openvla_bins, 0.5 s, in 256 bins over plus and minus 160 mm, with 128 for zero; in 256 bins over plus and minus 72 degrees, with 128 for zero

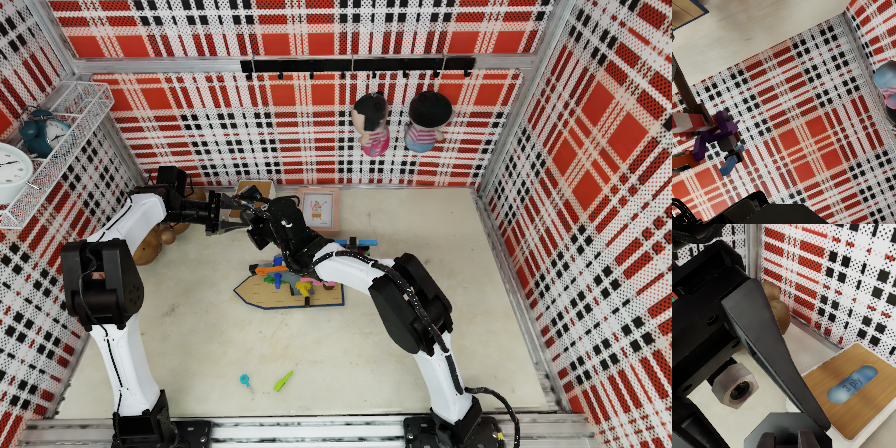R -212 -23 870, -71 -36 60, 66 -63 40, 12. L -228 -19 891, 94 8 33, -1 -97 25, 40. Camera 879, -1 -64 -77

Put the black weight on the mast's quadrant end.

128 128 128 128 128 128 78 127 128 129 128 128 128 0
